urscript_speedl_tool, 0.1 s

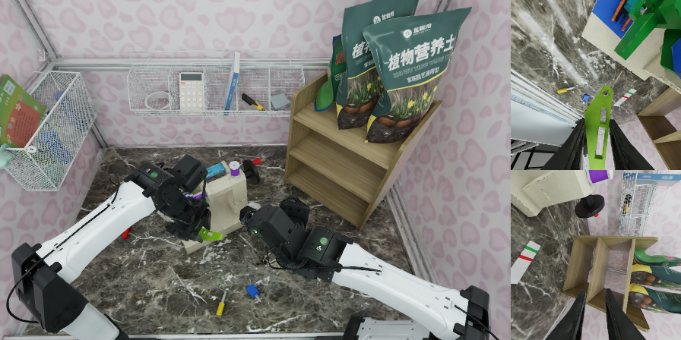R 83 604 395, 11 43 90, 14 -90 41, 27. L -144 688 362, 28 96 2, 43 -14 89, 31. Camera 879, -1 77 64, 100 1 0

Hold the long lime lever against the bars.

speedl(in_tool([0.130, -0.022, -0.055, -0.01, 0.26, -0.60]), a=5) # right
rq_move(184) # right
speedl(in_tool([0.000, 0.000, 0.000, 0.00, 0.00, 0.00]), a=5) # left
rq_move(255) # left
